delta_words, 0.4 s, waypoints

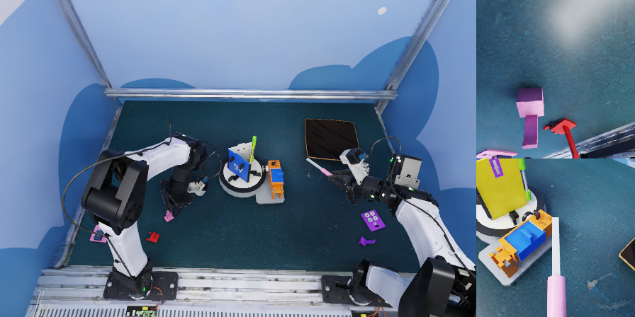R 282 681 402, -64 49 60, 69 3 72, 11. L -209 778 341, -31 89 -33, 62 -7 -78, 25. Camera 847, 0 82 57, 100 0 0

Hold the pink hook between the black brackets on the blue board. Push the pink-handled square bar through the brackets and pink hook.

R right 0 tipaway 0 close 11 L left 8 up 1 away 10 tipaway 3 tipleft 3 open 1
